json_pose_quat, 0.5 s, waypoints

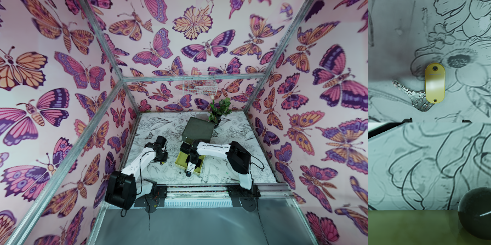R 145 26 30, -25 8 -97, 38 93 -2, 20. L 202 250 61, 12 -2 -99, -12 -99 0, 36. Camera -113 69 877, 63 1 -77, -1 -100 -3
{"right": {"position": [0.145, 0.026, 0.030], "rotation": [0.129, -0.192, -0.973, -0.016], "gripper": 0.020}, "left": {"position": [0.202, 0.250, 0.061], "rotation": [0.006, 0.996, -0.058, 0.063], "gripper": 0.036}}

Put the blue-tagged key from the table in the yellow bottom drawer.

{"right": {"position": [0.146, 0.028, 0.025], "rotation": [0.127, -0.191, -0.973, -0.021], "gripper": 0.036}, "left": {"position": [0.225, 0.247, 0.044], "rotation": [0.005, 0.995, -0.065, 0.078], "gripper": 0.037}}
